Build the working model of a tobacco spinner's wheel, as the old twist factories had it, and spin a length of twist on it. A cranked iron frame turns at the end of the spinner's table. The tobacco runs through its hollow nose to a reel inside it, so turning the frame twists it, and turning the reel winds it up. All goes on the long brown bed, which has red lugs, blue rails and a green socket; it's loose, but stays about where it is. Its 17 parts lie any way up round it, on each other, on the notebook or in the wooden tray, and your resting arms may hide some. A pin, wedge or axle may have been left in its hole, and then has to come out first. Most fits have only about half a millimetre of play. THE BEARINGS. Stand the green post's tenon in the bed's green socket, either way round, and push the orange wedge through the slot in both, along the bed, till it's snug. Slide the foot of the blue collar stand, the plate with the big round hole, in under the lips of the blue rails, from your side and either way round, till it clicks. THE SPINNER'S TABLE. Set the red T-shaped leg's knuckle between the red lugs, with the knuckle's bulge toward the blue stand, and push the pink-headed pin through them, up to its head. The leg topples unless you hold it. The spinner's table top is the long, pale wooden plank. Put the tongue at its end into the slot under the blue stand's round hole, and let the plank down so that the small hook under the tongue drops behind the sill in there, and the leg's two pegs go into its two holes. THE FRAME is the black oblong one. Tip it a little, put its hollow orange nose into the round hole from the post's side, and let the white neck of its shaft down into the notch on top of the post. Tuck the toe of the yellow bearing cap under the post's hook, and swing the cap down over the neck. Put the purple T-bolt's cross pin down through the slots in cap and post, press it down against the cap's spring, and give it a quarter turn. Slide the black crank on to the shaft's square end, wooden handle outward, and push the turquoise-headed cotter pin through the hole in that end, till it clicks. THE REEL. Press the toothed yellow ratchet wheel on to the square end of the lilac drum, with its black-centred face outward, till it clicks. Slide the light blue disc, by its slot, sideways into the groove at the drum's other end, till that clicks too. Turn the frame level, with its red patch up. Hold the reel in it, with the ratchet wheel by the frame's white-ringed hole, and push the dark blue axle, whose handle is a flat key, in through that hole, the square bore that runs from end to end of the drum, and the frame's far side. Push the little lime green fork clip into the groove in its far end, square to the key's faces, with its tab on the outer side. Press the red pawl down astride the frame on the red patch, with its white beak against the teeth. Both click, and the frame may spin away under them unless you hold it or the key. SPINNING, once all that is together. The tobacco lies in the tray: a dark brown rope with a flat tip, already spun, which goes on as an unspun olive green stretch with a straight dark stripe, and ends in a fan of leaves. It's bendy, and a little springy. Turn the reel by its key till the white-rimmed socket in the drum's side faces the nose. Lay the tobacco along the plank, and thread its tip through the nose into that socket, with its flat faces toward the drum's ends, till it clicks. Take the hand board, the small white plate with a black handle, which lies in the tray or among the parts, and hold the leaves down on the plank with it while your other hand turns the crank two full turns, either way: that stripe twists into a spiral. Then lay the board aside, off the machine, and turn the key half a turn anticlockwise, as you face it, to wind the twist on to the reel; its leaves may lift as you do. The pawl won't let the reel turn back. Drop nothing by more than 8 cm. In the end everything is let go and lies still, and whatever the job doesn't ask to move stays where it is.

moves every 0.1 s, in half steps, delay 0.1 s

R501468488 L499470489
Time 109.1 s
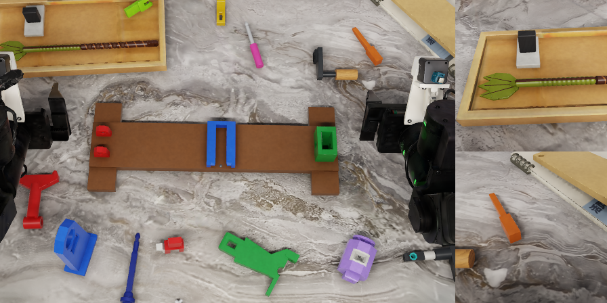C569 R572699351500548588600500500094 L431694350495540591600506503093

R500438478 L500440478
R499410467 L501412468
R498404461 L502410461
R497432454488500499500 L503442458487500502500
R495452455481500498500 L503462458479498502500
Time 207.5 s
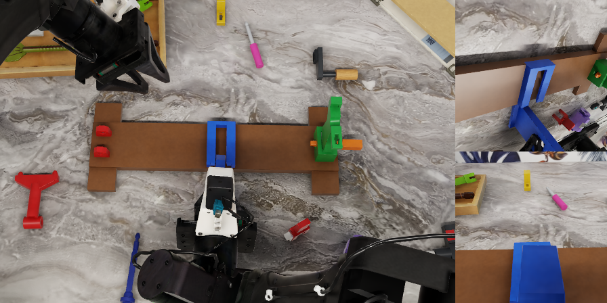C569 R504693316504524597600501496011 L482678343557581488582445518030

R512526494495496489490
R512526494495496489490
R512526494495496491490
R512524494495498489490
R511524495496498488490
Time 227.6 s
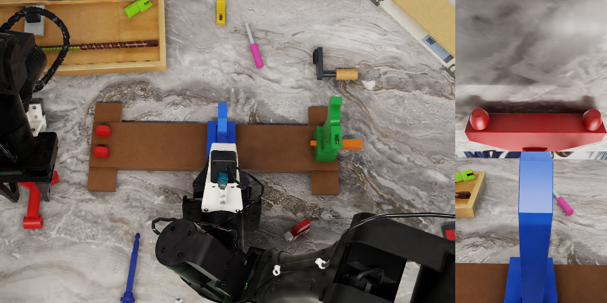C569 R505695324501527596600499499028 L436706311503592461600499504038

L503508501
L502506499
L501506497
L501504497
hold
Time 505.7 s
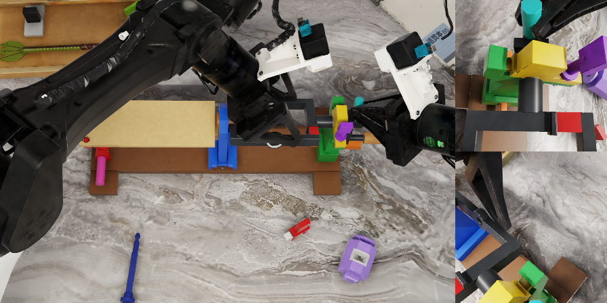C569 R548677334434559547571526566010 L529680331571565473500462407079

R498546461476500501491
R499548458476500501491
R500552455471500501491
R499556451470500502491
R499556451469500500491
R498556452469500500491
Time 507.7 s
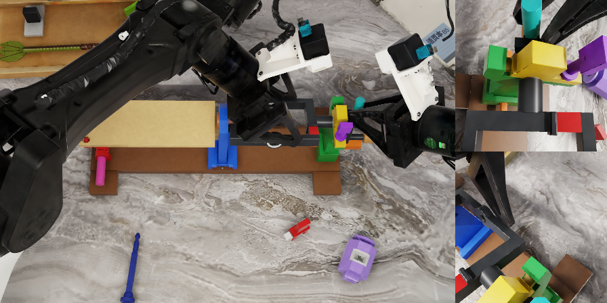C569 R548677334433559546570529566021 L529680331571566473500463407079

R502506499
R502506499
R503506501
R503506501
R502506499
R502506499
R502506499
R513490495504500498500
R526476489
R536462482508500498500
R542446485514500497500
R527438500523496497500
R513436516529494499500
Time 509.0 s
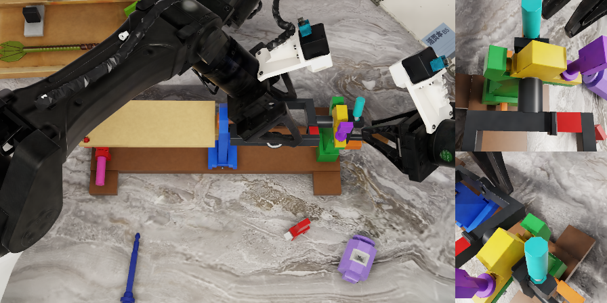C569 R553679327434563541571535561021 L529680331571565473500462407079

R501442524530494498500
R501446529530496498500
R502446530530496498500
R504444534532498497500
R502450530529498499500
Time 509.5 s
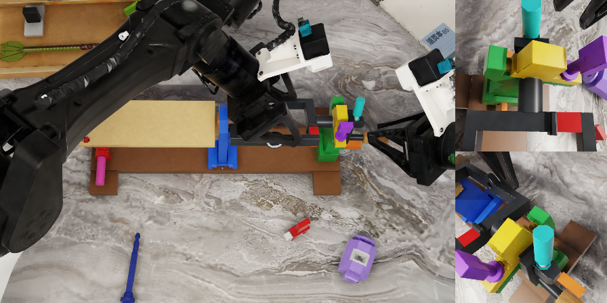C569 R554676326433563541570534563021 L529680331571566473500462407079

R502464526522498500500
R501482520515498499500
R502494513508500498500
R504498507
hold
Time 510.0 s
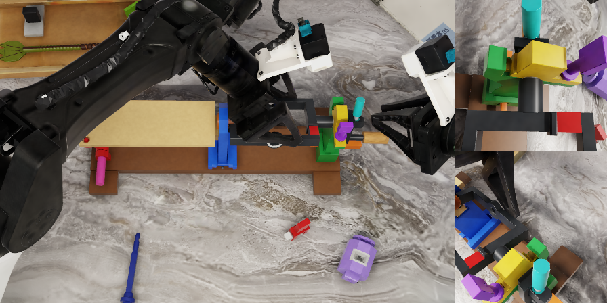C569 R554671330433558547569526567021 L529680331571566473500462407079

hold
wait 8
L500500500512500501490
L500500500522502500490
L500500500532500501490
L500500500537502501490
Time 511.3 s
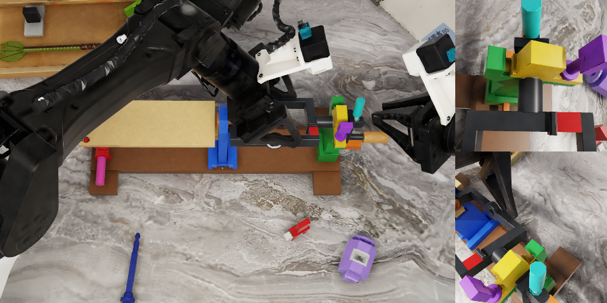C569 R554671330433557547569525567021 L529680331571567477500467405079

L500500500537500501490
L498502501537502501490
L498502501537502501490
L498502501537502501490
L498502501528502501490
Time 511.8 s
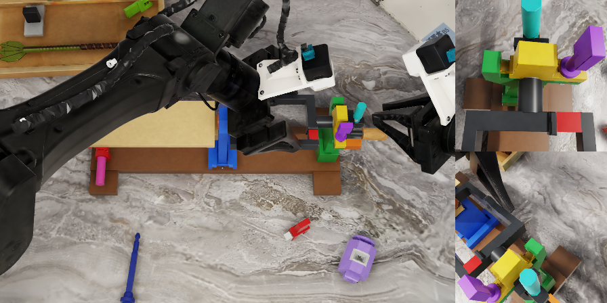C569 R554671330433558547570525567021 L529680331571571495500492400079

L500502500516502501490
L498502501507502501490
hold
hold
hold
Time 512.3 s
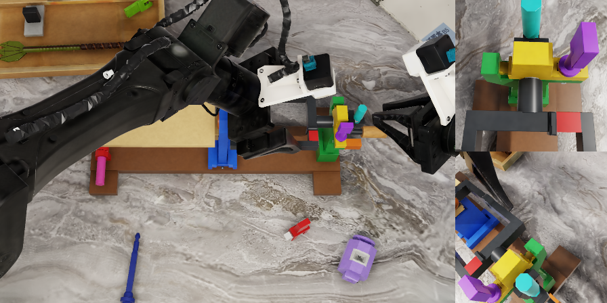C569 R554671330433558547570525567021 L529680331571571498500498400079

hold
hold
hold
hold
L499500498500500500516
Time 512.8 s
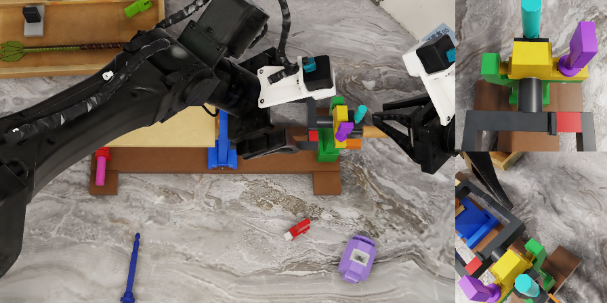C569 R554671330433558547570525567021 L529680331571571499499499400079

L500500500500500500516
L500500500500500500514
L504494495
L505492493495502496500
L505492493495502496500
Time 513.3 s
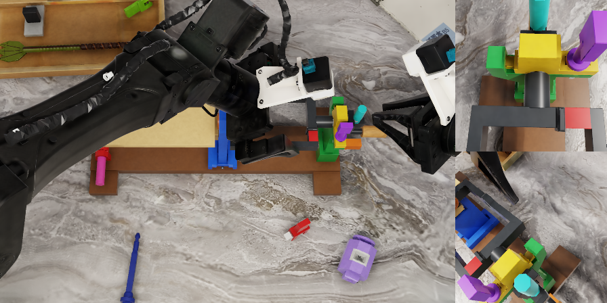C569 R554671330433558547570526567021 L528681332569572501501501400093

L505492493
L505492493
L504494495
L503494496
L502496499
L502496499
hold
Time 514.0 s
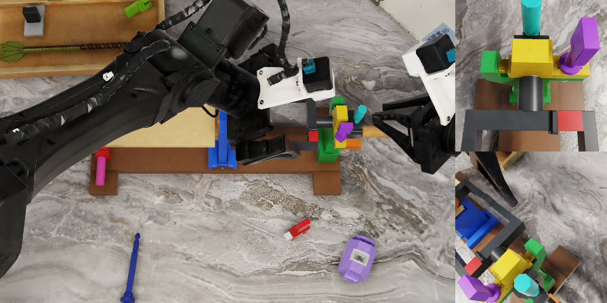C569 R554671330433558547570526567021 L529680331570571499499500400093

hold
hold
hold
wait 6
R504486494483522506540 L480470501
R507472487467542510540 L462442501
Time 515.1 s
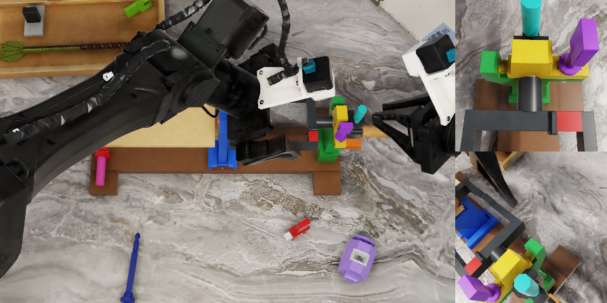C569 R554671330434558547571527565039 L529680330570571499500499400093

R511460483453560513524 L425426498497486504494
R513452477448570513500 L394418498496474506494
R512470467443572511500 L367432494493462513500
R513494455437572508500 L355460489485454519500
R505542427434564494500 L349484490481448523500
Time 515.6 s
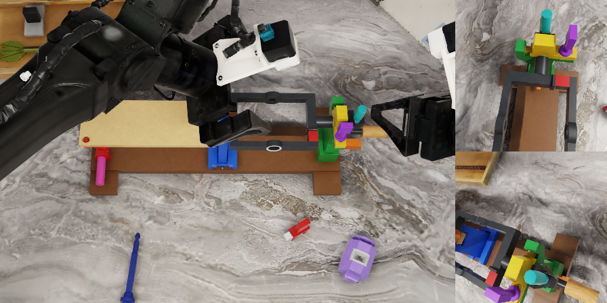C569 R556663327448569551586545526063 L511660331571569511515501401088

R502578407433556478500 L348498493478446527500
R501604387433550467500 L345518492475444526500
R506620380432548460500 L344534490475444526500
R512626379432550456500 L344562486473444523500
R516622382436550454500 L347578486473446523500
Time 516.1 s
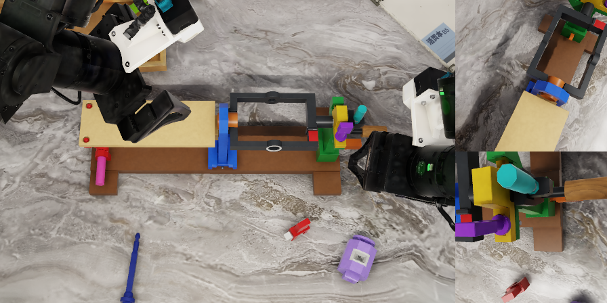C569 R551678308471592528594533489063 L483656332558577527547495412087

R517620384438550453500 L348586488474446520500
R517618384440548452500 L352582493476448519500
R521580419459538465500 L354580492478448518500
R524544454478528475500 L355578489479450515500
R526514480494520485500 L356578486479450515500
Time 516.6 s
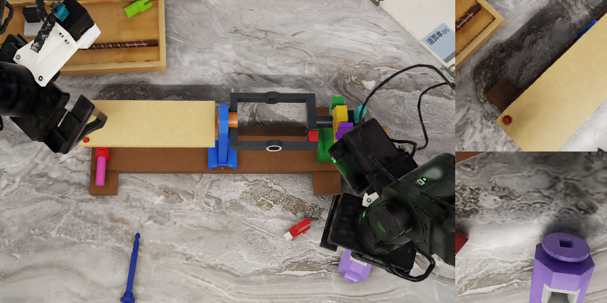C569 R549695290495600500593505464063 L454668331541584534575490435087

R522508486498510487500 L356578486479450515500
R521508485497506490500 L357576488480452515500
R521508485497504490500 L357576488480452515500
R517508485495502491500 L359576487481452516500
R512504489497500495500 L359578489479454515500
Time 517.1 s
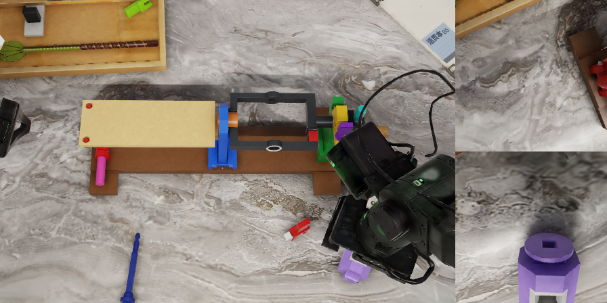C569 R551696289499600499591501459063 L426678331524589538593490466087

R506500495 L360586486476454515500
R503500496 L358586485475452513500
L358586483476452515500
L358582483478452514500
L358580483478452514500
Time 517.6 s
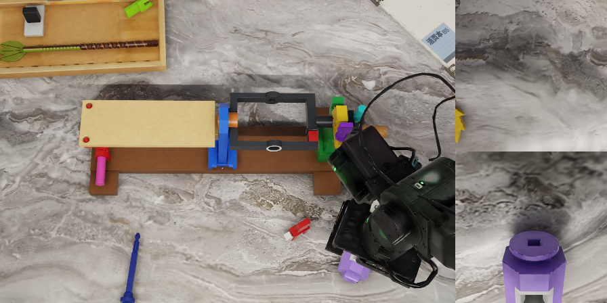C569 R552696289500600499591499459063 L401689330509594534600493495087

L356574486478450514500
L398550494484466513500
L444530495489480510500
L480518492492492506500
L491514491493496504500
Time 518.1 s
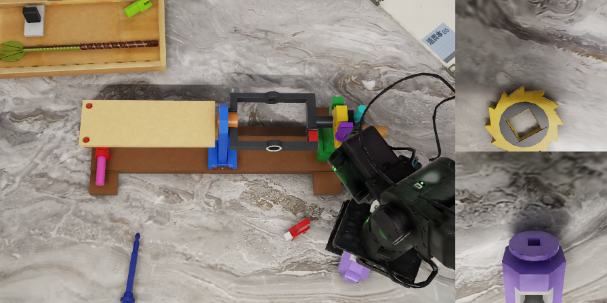C569 R552696289500600499591499459063 L381698330497596527598498519087

L493516490492498502500
L495516489492498502500
L495516491492498502500
L498514492494500501500
L499510494
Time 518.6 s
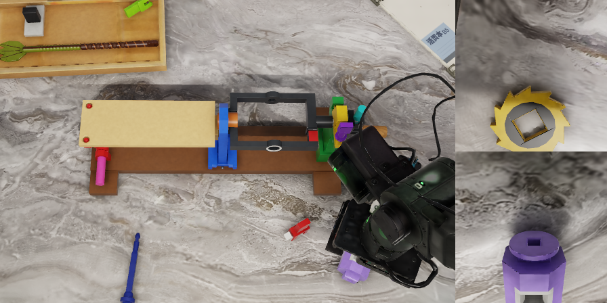C569 R552696289500600499591499459063 L380699329495597526598500521087

L500504496
L503502496
L503502496
L504502498
L503502496
L503502496
L503502496
L504502498
L504502498
L504502498
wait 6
R498518501
R498534501
R498536501
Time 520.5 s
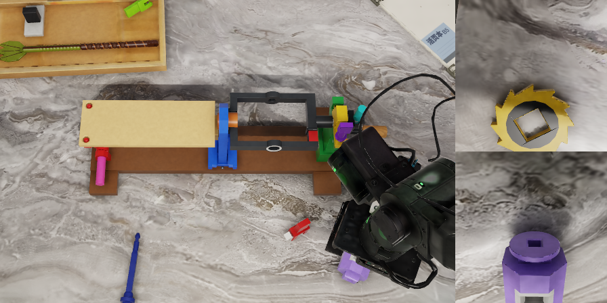C569 R552698288500600499591500459063 L379700329495597524598500521087

R496534505
R495530507
R495528507
R496526506
R495524507
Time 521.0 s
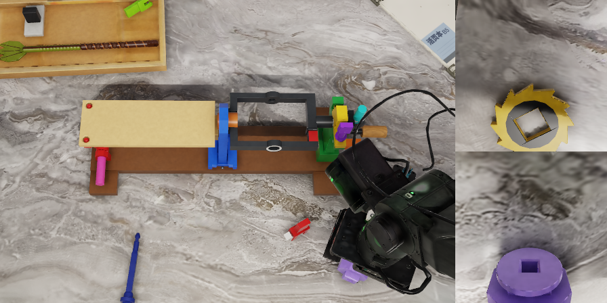C569 R552703288500600499591500459063 L379700329495597524598500521087

R496518505
R497518504
R497518504
R498518501
R498514501
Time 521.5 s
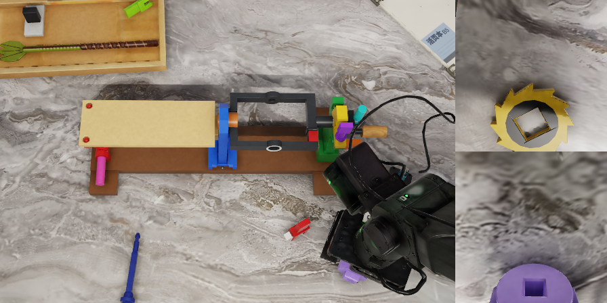C569 R552707288499600499591500459063 L380700328495597524598500521087

R498508501
R498506501
R500506500
R500506500
R500504500
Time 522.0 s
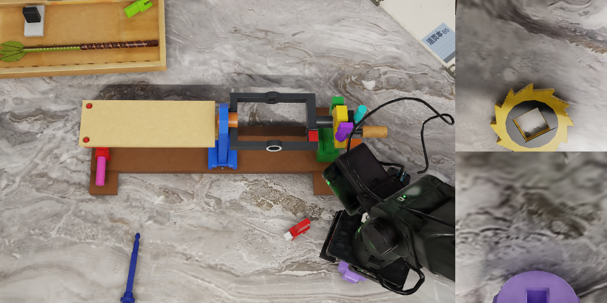C569 R552707289499600499591500459063 L380700329495597524598500521087

hold
hold
hold
R500500500500500500460
R500500500500500500460
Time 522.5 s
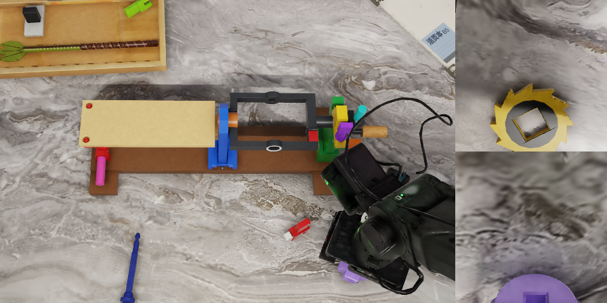C569 R552708288500600499591500459045 L380700329495597524598500520087

R500500500500500500460
R500498500500500500461
R500500500500500500461
R500500500500498500461
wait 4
L499512503
L499522507
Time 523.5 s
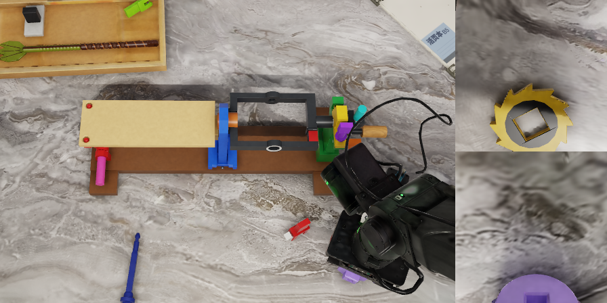C569 R552708289500600499592500460040 L380700328495597524598500520087

L498528510
L496528513504500500500
L494522514
L492514515505500502500
L492512515
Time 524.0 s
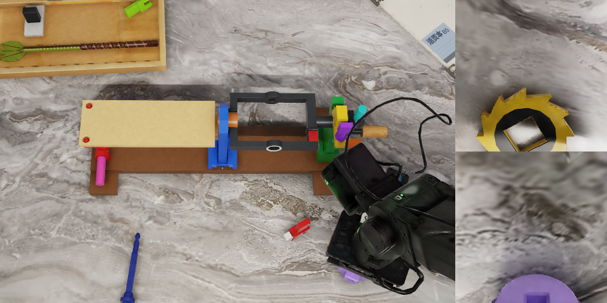C569 R552708289500600499592500460040 L381705328497597523598499520087

L492514515
L492516515
L493516513
L494510510
L496506509
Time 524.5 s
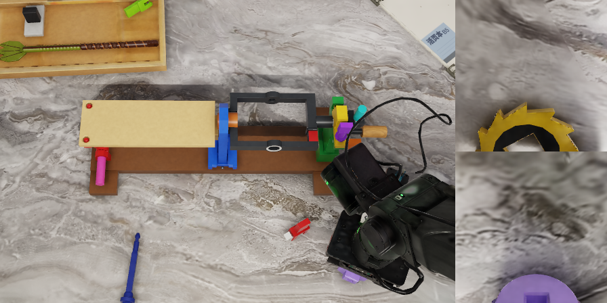C569 R552708289500600499592500460040 L380707330496597524598499520087

L496502509
L495502507
L495502507
L496502505
L497502504
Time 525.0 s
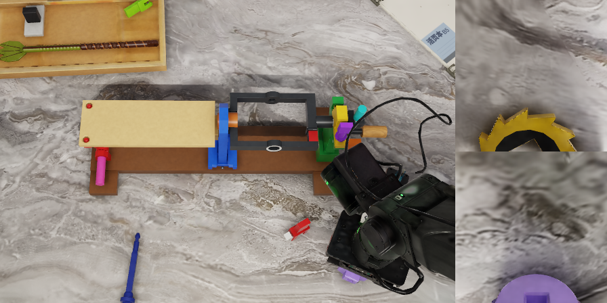C569 R552708289500600499592500460040 L380707330496597525598499519087

hold
hold
hold
L499500498500500500460
L499500498500500500460
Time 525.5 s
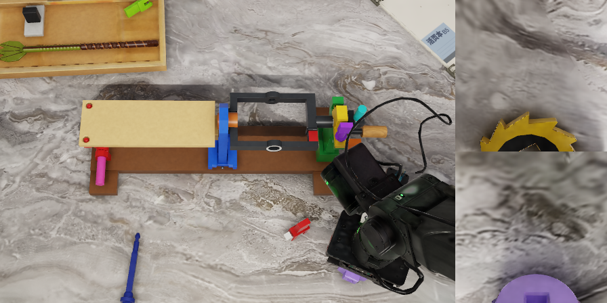C569 R552708289500600499592500460040 L380708331496597525598499519078

L500500500500500500460
L499500498500500500460
L499500498500500500460
L499500498500500500460
hold
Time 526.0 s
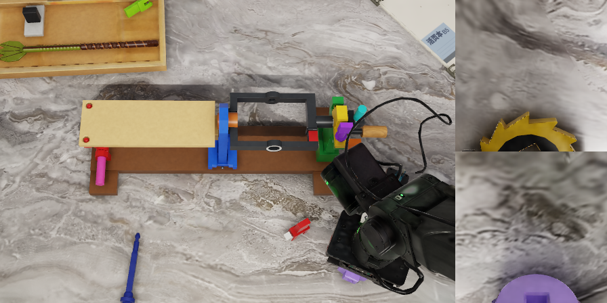C569 R552708289500600499592500460040 L380707331496597525598499519062

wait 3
R500464500 L502466499
R501428502 L505432497
R502402508519504506490 L535412493505514504490
R505396513540508513490 L560398494515530512490
R518408509557512515490 L597406488521548519490
R524418512566516515490 L621430478520558521490
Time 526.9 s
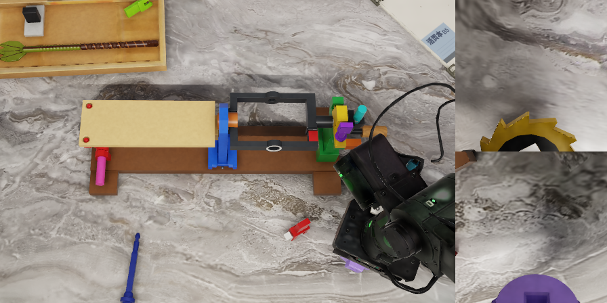C569 R551694291493599512591512460040 L385697330495595529599502512062

R529430517570518514490 L629448474518562522490
R527430527574520516490 L624450479521562523490
R523436536579522518490 L618446484524562526490
R518438545583524521490 L613442489528560528490
R514450545573524523490 L612444490528558528490
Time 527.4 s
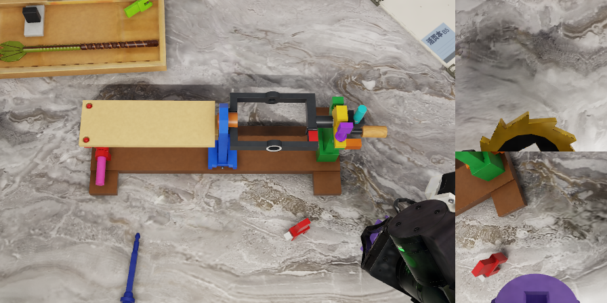C569 R554681291480579559585544470040 L417687323501590544593515466062

R511458548560524525490 L611446488528556528490
R509464543535520529490 L608446487528556528490
R501466538516514530490 L608446487529554530490
R496470531501506533490 L608448487531552529490
R481478521495494534490 L608452487530552527490
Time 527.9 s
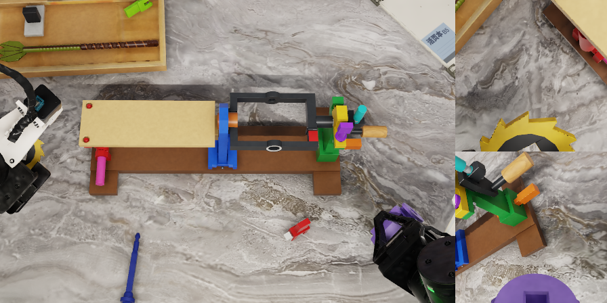C569 R558680296480565573575558468040 L442680319511584554569532436062

R471484517491484536490 L608458492534548523490
R464486514491478539490 L611458497540546517490
R461488516490476541490 L617466501546544510490
R459488517491476543490 L623476502547542505490
R457494517488474547490 L626482505548542502490
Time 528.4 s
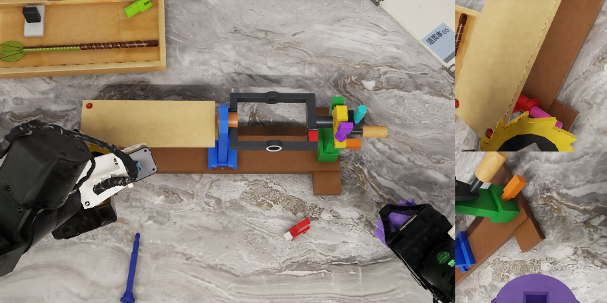C569 R558683298469571563561566456040 L468677312525577559534550421062

R458500519488474551490 L632474508551544499490
R460508523484474556490 L640466509551544494490
R460514523482474561490 L643462507552546491490
R460516523483474563490 L649460505551546490490
R463512524485476562490 L649460502551548490490
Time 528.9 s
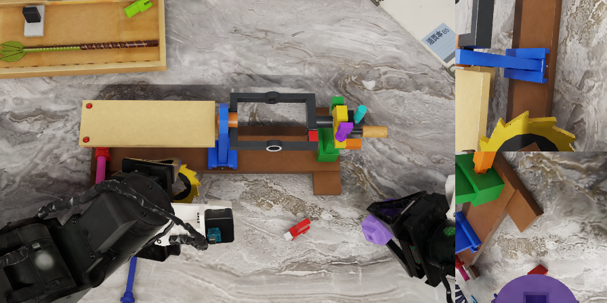C569 R554692300440570540540569439040 L496682307545565561501568427062

R467508524490478559490 L653458500552550487490
R472504528492480558490 L658448497551552485490
R482486530505486540490 L667436497551554481490
R489472531517490525490 L676428493550556479490
R492464524524494512490 L631428496538540478490
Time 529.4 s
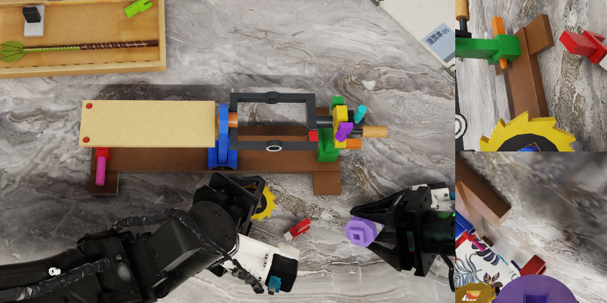C569 R550699300420556523526565429040 L518687304561555556478580445062

R495468521519498511490 L580432499528524479490
R498472517515498508490 L540436504518512482490
R498474517514498506490 L528442506514506484490
R498480514512500505490 L524448508511502486490
R500486509508500503490 L522450509508502485490
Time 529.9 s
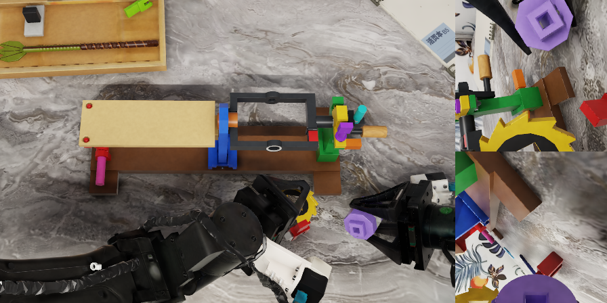C569 R549696302418551525524571434040 L529685303571548552473586457062

R500494504 L520456508506500486490
L513466504503500489490
L505480502502500495490
L502490499
L500492500
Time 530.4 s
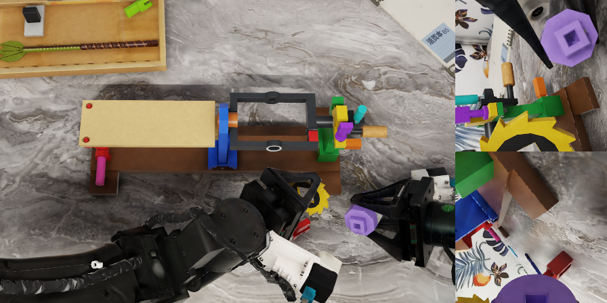C569 R549694303417550526523573436040 L532680304574542553478589460062

L500494500
L500496500
hold
hold
hold
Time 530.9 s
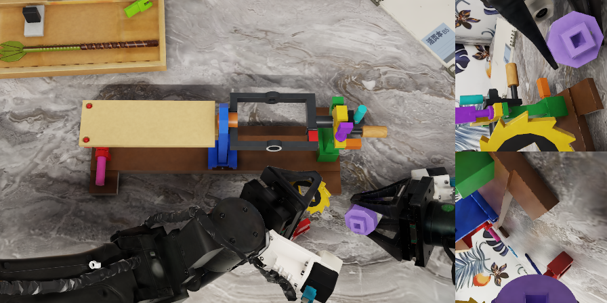C569 R549694303417550526523573436040 L532679304574541553479589460062

L517512485
L536522470
L551532458499498503490
L551546463498494505490
L530548480497490508490
L520540492498490505490
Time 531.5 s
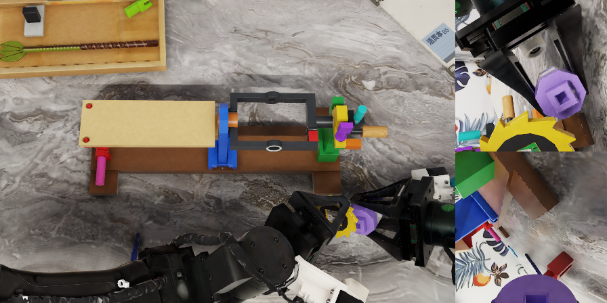C569 R549694303417550526523573436040 L541680295577541550477590462062

L516536496498490505490
L517538494498490505490
L515540490498492505490
L510540493498492505490
L504536500498492505490
